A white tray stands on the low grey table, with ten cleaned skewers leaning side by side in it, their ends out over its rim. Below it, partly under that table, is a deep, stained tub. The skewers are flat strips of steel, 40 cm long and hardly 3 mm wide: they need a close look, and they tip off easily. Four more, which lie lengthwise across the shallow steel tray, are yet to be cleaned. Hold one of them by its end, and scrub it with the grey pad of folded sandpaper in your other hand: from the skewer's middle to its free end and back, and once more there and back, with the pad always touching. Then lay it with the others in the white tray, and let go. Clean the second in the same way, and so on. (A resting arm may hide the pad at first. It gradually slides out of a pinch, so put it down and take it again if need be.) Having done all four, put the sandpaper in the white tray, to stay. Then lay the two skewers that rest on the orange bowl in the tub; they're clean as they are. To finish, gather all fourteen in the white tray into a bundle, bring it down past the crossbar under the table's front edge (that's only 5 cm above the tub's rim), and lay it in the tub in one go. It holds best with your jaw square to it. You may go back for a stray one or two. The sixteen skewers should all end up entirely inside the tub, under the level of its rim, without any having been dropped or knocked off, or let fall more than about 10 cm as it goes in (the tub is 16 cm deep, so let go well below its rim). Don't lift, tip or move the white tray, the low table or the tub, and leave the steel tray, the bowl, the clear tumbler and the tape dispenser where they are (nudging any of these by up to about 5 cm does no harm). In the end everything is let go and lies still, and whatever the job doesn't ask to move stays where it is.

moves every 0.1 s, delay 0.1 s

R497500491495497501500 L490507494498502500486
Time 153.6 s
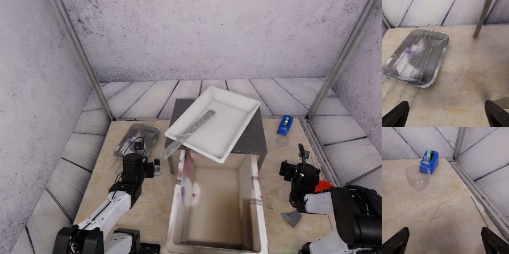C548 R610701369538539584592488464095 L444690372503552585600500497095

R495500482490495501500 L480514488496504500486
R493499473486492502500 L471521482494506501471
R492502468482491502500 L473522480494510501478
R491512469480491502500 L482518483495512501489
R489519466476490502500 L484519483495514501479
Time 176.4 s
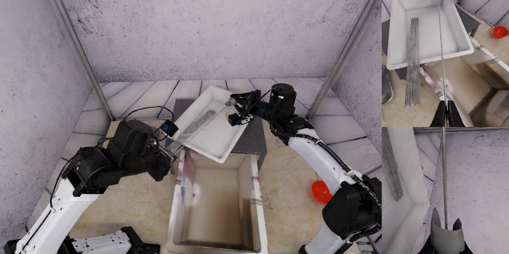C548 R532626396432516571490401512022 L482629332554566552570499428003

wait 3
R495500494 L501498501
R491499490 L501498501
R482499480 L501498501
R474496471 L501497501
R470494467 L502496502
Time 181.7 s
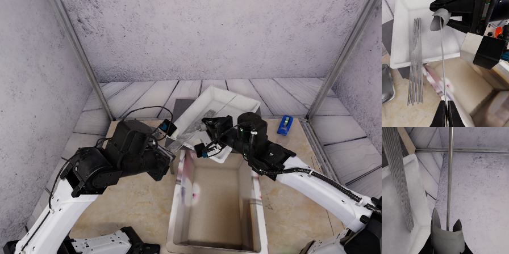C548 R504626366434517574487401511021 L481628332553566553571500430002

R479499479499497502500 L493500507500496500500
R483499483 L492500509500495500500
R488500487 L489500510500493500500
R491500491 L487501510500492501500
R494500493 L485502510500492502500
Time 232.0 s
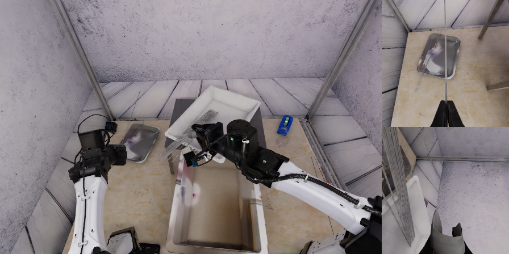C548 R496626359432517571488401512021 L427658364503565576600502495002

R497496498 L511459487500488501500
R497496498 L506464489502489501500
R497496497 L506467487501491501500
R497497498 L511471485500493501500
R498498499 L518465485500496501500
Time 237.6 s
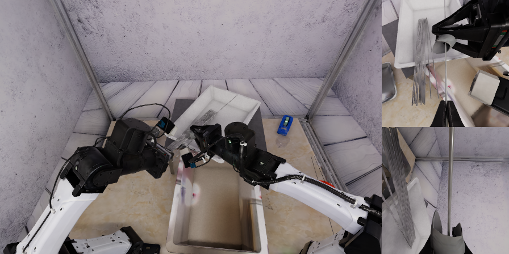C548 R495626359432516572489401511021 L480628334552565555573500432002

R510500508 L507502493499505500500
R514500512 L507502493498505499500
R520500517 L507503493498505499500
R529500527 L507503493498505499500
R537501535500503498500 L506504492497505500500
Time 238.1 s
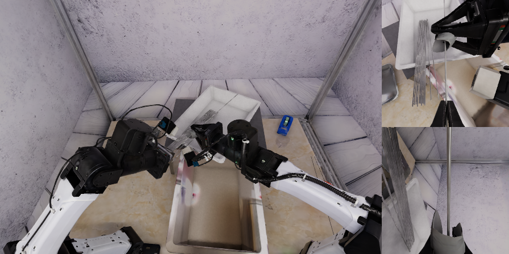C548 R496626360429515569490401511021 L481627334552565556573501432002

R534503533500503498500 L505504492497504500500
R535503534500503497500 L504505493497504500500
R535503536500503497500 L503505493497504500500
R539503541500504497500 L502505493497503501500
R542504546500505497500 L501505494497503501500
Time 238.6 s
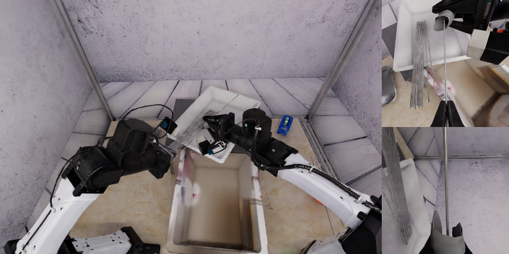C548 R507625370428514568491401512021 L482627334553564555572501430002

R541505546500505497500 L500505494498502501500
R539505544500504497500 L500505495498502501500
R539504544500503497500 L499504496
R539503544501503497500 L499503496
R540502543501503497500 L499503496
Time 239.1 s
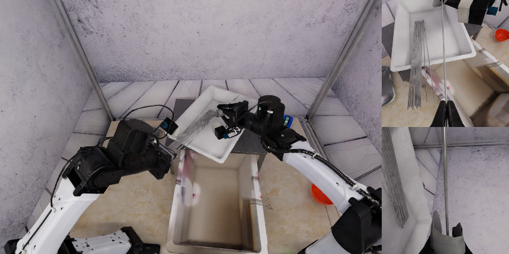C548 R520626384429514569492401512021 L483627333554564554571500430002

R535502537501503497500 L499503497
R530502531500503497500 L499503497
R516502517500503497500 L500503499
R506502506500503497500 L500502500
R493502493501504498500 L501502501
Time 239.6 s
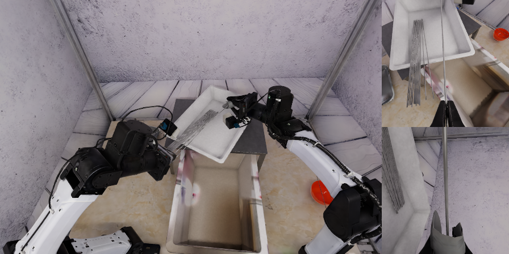C548 R529626393429515569491401513021 L482628332554565553571499429002

R484501483501504498500 L501502501
R481499478501504498500 L501501501
R475490471503502499500 L504498504
R469485464504499501500 L507495507503500498500
R465487461503498501500 L508494509503500498500
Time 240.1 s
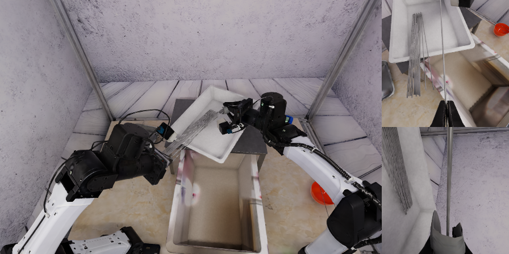C548 R524630389435519573488402515021 L479629329553567552570499429002

R464488461502497502500 L508494509503500498500
R465488462502498502500 L507494508503500498500
R464489461502497502500 L506494506503500498500
R462490459502496502500 L504494504503500498500
R461491459501496502500 L503495503
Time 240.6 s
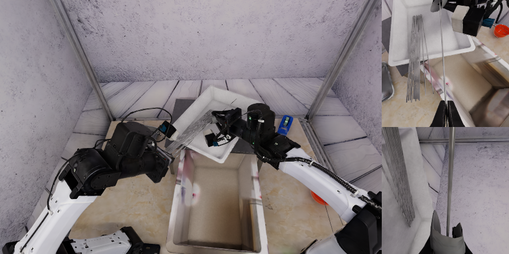C548 R513628376436519574487402514021 L481629331553567552571499429002

R465493463501496502500 L502495502502500498507
R471495470501496502500 L502496502
R476496475500496502500 L502497501
R487496486500496502500 L501497501
R495497495500495502500 L501497500
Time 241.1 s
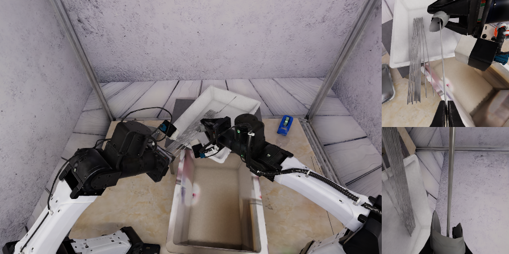C548 R503627367436517575487402512021 L481628331554566553570500429003

R506498507500495502500 L501498500
R516498517500495502500
R518500520499495501500 L498499498
R524502527499496500500 L496501496
R529502533 L492503493
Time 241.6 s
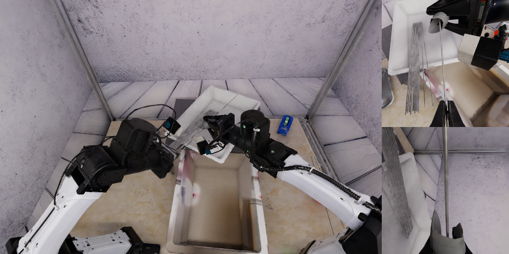C548 R506626369431515571490401511021 L485628334555564554570500428003

R533503539 L490503492498499502500
R537504544500504498500 L489504492497499503500
R538506544500504497500 L490504493497499503500
R536505542500503497500 L492504496498499503500
R536503542501503497500 L494503498498498502500
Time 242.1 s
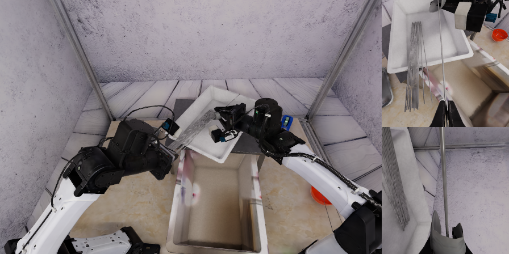C548 R517626381430515569491401512021 L483628332555564553569499428003

R537502541501502497500 L496502499
R534502536501502497500 L497503500
R528502529500502498500 L498503501
R521502521 L499503502
R508500509 L499502503
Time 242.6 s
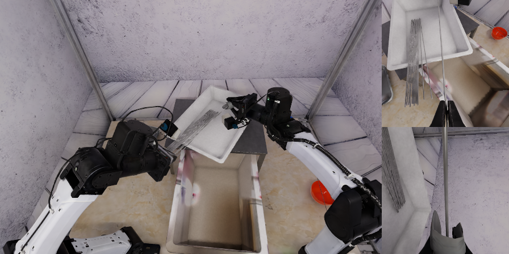C548 R529627394431515571491401513021 L482628331555565552569499428003

R501498501 L500501504
R489498488 L500501504
R480498478 L500501504
R477497473 L500501504
R472491466 L502498505
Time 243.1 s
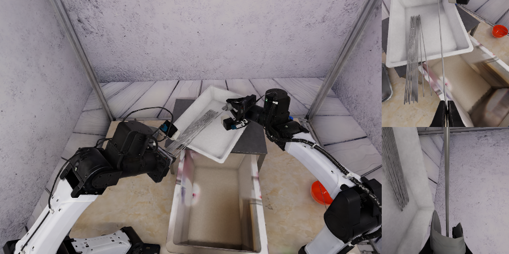C548 R527630393433518572490402515021 L482629331554567551570498428003

R470487464503499500500 L503496506503500499500
R470488464 L503496505503500499500
R470489464 L502495504503500498500
R470490463 L503496504503500498500
R472491466 L503496504503500498500
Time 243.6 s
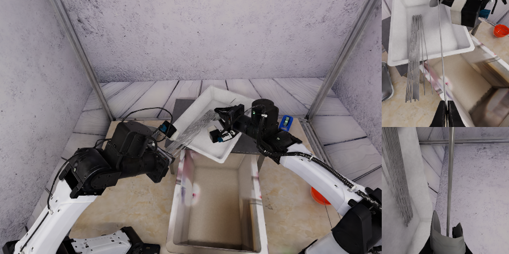C548 R515629380433518572488402513021 L481629331553567552570499429003

R471492466 L503497504
R470493466 L503498504
R478496474 L503499502
R481496477 L501499503
R482497478 L499499503500499499500
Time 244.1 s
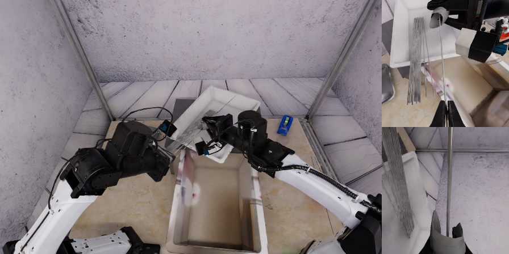C548 R505627369434517573488401512021 L481628332553566553571500430003

R480497477 L497498504500498499500
R480498477 L496499505499497499500
R485498481 L493499507499495499500
R487498484 L491498507499494499500
R492498488 L488498508499493499500
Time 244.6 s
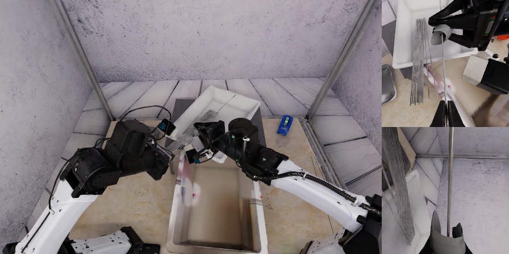C548 R497627362433516572488401511021 L481628333553565555572500430002

R495499492 L486498509500492499500
R498499495 L485499509500491500500
R501499498 L486501507499491501500
R502499500 L485503507498491502500
R503499500 L482504506498490502500
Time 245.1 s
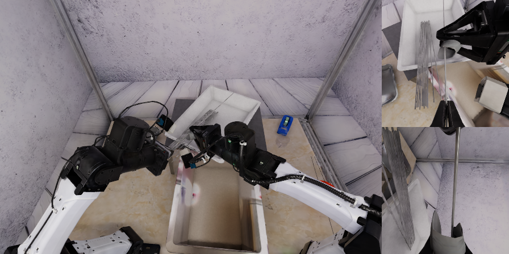C548 R494627359431516571488401511021 L480627336552564557574499433002

R503499500 L480504507497489502500
R503499500 L482504505497490502500
R502499500 L484505503497492502500
R502499499 L487505500497493502500
L487505500497494502500
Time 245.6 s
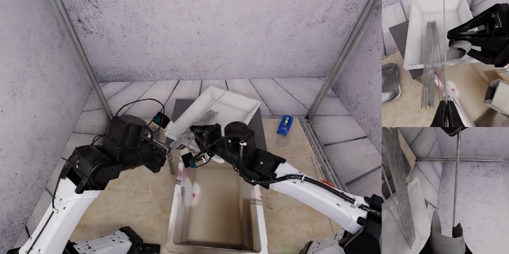C548 R495627359432516572489401511021 L478627339550563559577499436002

L488505499497494503500
L488505499497494503500
L489505499497494503500
L490504498498495502500
L492502499498496501500
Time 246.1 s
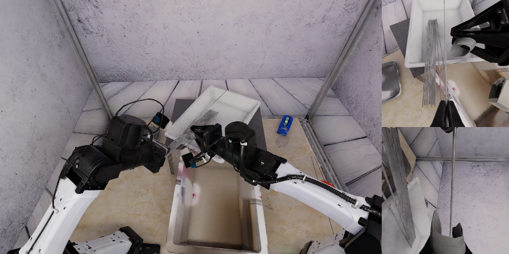C548 R495626359432516572488401511021 L477628338548565559578499437002

L494500499499497501500
L496499499
hold
hold
hold
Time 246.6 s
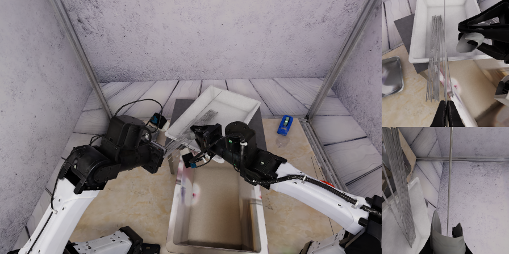C548 R495626359432516572488401512021 L475628338545566560580499440002

hold
R509500501 L507508501497498501500
R519500502 L514516502494496503500
R525500502 L520526504491493506500
R526499503 L519531506490491507500
R520500503 L516534509490490508500
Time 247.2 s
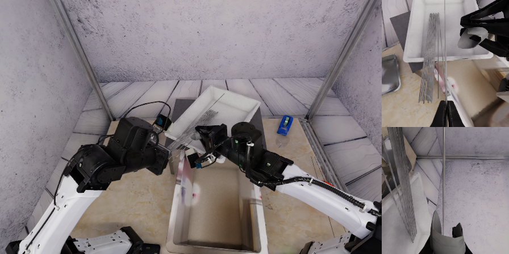C548 R500626358433516572489401512021 L479630338543569558581498441002

R510503502 L508532507492491507500
R503506502 L502527504494493505500
R500507502 L500520502497495503500
R501507502 L501517501497497502500
R501506503 L502515501
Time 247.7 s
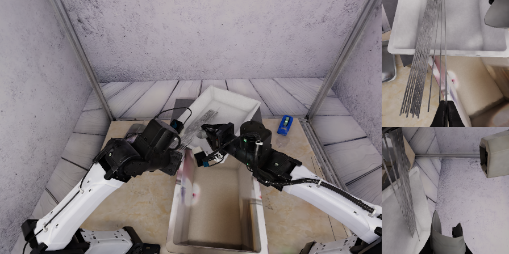C548 R504625358432515572490401511021 L483641340533578554586499449002

R501505503 L502512502
R501503503 L502512502
R500503501 L502511501500500500500
R499503501 L502509501
R499503501 L503506502
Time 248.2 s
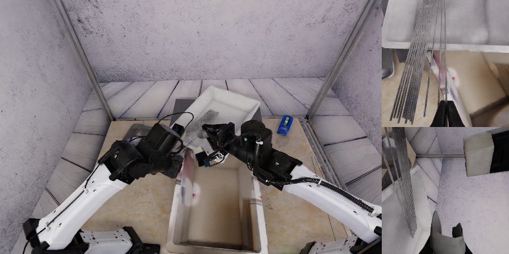C548 R504625359432516572489401511021 L482646340531579552586499449002

R499502501 L503504502
R500502501 L502503502
R500502501 L502503501
L502503501
L501502501
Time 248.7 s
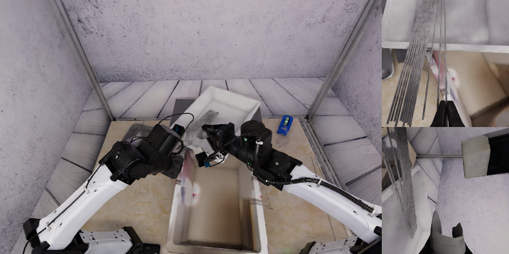C548 R504626359432516571489401511021 L483646340531579552586499450002

hold
hold
hold
hold
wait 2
L500501499500500501514
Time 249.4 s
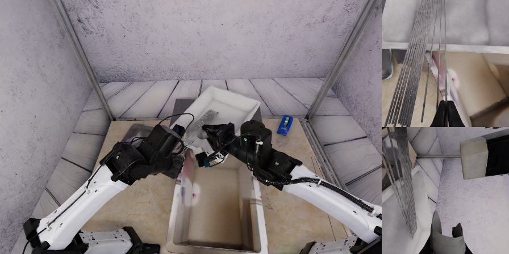C548 R504626359432516571489401511021 L483647340532579553586499450002

L500501499500500501509
hold
hold
hold
hold
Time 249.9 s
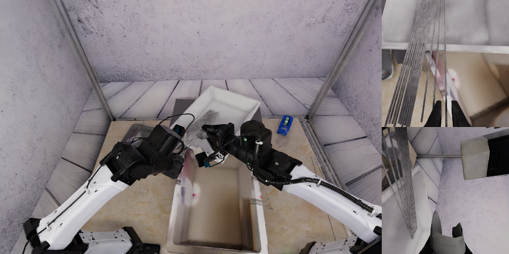C548 R504626359432516571489401511021 L483647340531579553586500449012

hold
L498498498
L497495496501500499500
L495490492502500499500
L493485489503500498500
L487475483505499497500
L481465479507497496500
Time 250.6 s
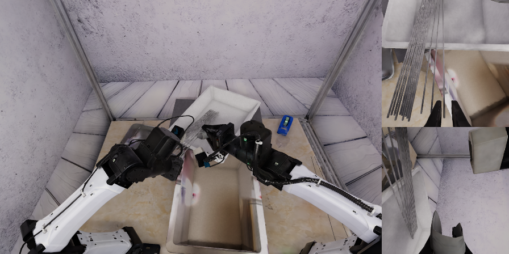C548 R504626359432516571488401511021 L483645338533577554586500449012

L468468486507491496500
L456478496505485498500
L452491503502482501500
L452497507500481502504
L453497507500481501500
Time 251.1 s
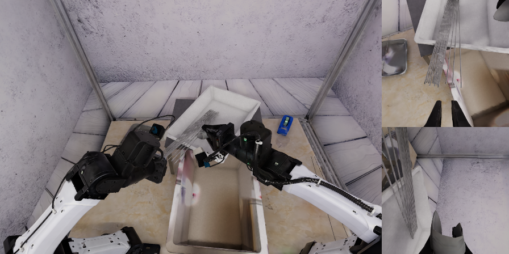C548 R504626359432516571488401511021 L471636335529571564591499459012

L455497507500482501500
L456498505500484501500
L457499505499485501500
L461500504499487501500
L464503504499489501505
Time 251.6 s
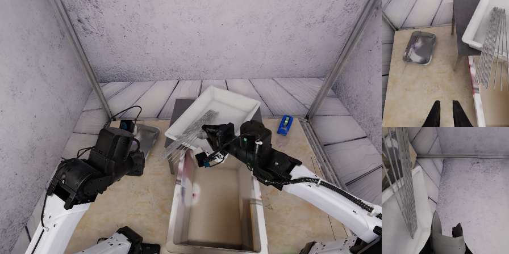C548 R504626359432516571488401511021 L450633339508569572599499490015

L466505506498491501505
L465505508499491500500
L468507511501494500500
L471510514502497500500
L472513516503498500500
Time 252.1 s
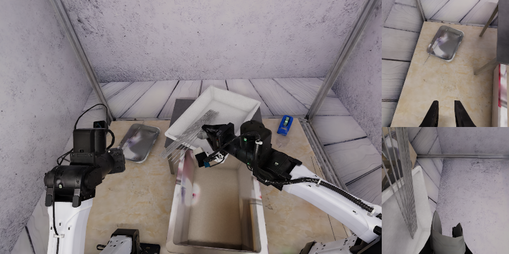C548 R504626359432516571488401511021 L431637340489571570599500515019

L482506515504502500500
L486510517505505500500
L486515519505507500500
L481524521505506500500
L487515519505507500500
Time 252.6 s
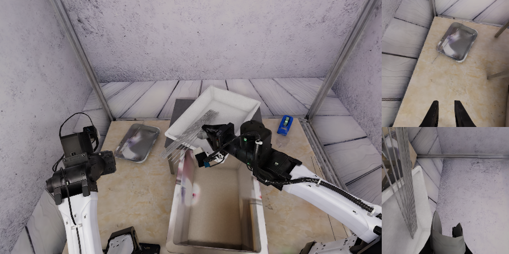C548 R504626359432516571488401511021 L420646343484572568597500523019

L491515520507510501500
L491517522507512502500
L489528522506512501500
L492519519506511501500
L492517521507513503500
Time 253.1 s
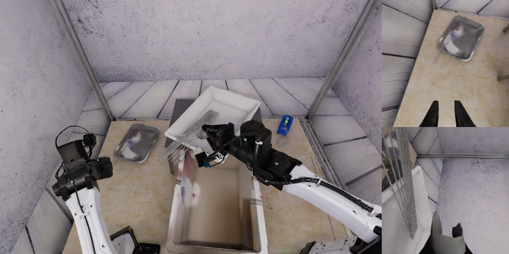C548 R504626359432516571488401511021 L414660347488573568598499519019

L491519523508514504500
L488528524507514504500
L491519521507513504500
L490517523508514505500
L489517524509515507500
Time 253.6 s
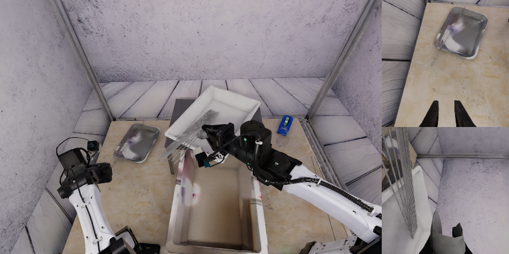C548 R504626359432516571488401511021 L409673352494572569600500509019

L487526525508516507500
L490519521507514506500
L489516523509515507500
L487516524510516509500
L486525526509517509500
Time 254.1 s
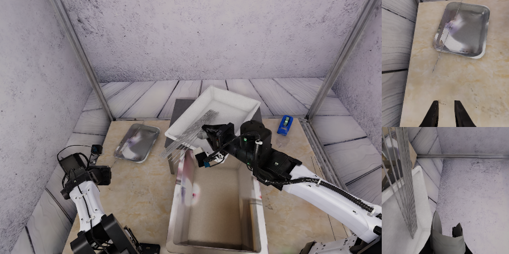C548 R504626359432516571488401511021 L405685358499571571600505497019

L490519521508515507500
L489516522509516509500
L487515524510516510500
L487520523509516509500
L489521520508515508500
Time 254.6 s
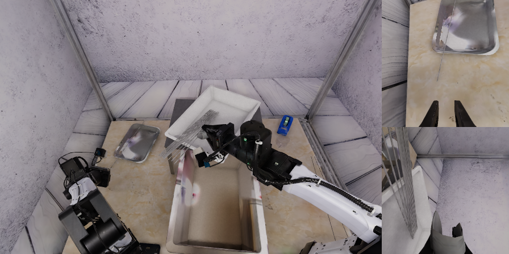C548 R504626359432516571488401511021 L399698365504569572598513483019

L494508515508512506500
L495504514508511506500
L496503512507510504500
L496508511506510503500
L496507510505509502500
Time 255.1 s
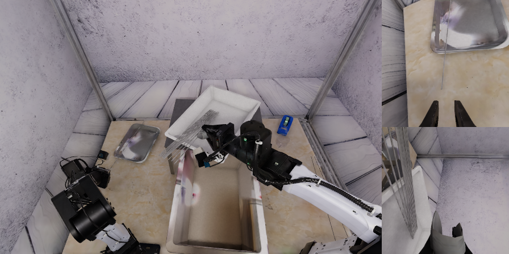C548 R504626359432516571488401511021 L396705369506567574594520474019

L496503510506508502500
L496500510506508502500
L496499511506507502500
L496499511506507502500
L496498511506507502500
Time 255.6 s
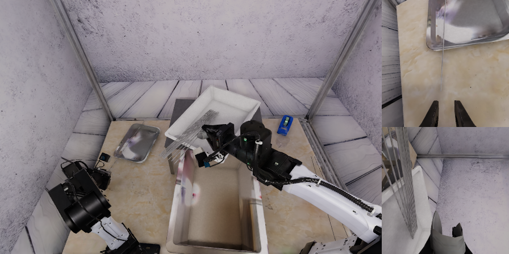C548 R504626359432516571488401511021 L395710370508567574592522469019

L496495510506506501500
L497493508506505500500
L498492507505505500500
L498492507505504499500
L499493506505504499500
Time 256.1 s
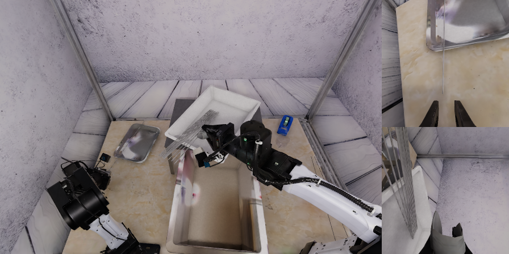C548 R504626359432516571488401511021 L395710371509566574591525467019

L499494506504504499500
L500495505504503499500
L501496503502503499500
L501498501
hold
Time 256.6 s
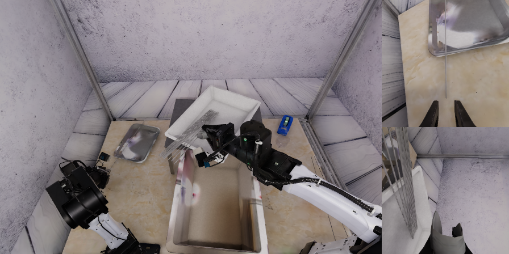C548 R504626359432516571488401511021 L394709372511563577590526465019

L501502499
L502503498
L502503498
L501503498
L501502498
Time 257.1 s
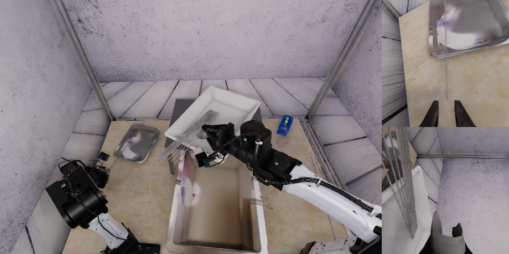C548 R504626359432516571488401511021 L394708373512563577590526465019

hold
hold
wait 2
L500506505
L500511511
L500515515
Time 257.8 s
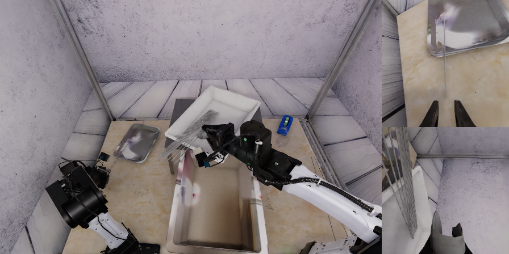C548 R504626359432516571488401511021 L395710372513564576590524464019

L498512517
L496505517503498503500
L493499515503497504500
L493499513503497503500
L494500512502497503500
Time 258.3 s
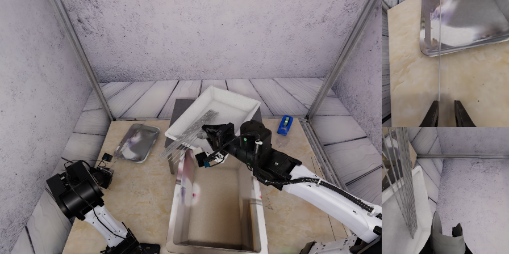C548 R504626359432516571488401511021 L395715376514564575590523464019

L495502512502498502500
L496503513502498502500
L496503513502498502500
L496501511502498503500
L496498509502498503500
